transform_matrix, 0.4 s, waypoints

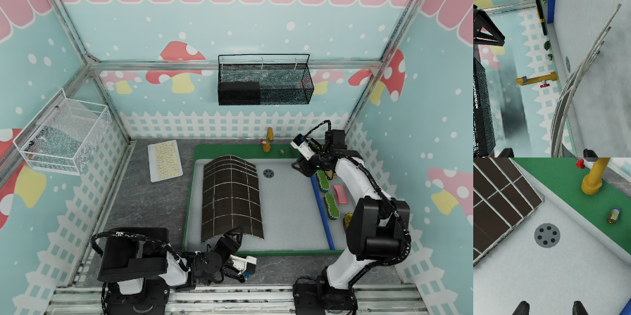R 426 -242 184, 49 48 -73, 71 -71 2, 32. L 176 -19 109, 82 -56 -16, -2 25 -97, 46. Camera -126 -7 878, 64 0 -77, 2 -100 2
right matrix: 0.506 0.707 0.494 0.426 0.522 -0.707 0.477 -0.242 0.687 0.017 -0.726 0.184; gripper: 0.032
left matrix: -0.578 -0.019 0.816 0.176 -0.794 0.245 -0.556 -0.019 -0.189 -0.969 -0.156 0.109; gripper: 0.046

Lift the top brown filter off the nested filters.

right matrix: 0.498 0.713 0.493 0.419 0.508 -0.701 0.501 -0.239 0.703 0.001 -0.711 0.196
left matrix: -0.576 -0.017 0.817 0.177 -0.795 0.242 -0.556 -0.019 -0.188 -0.970 -0.153 0.109
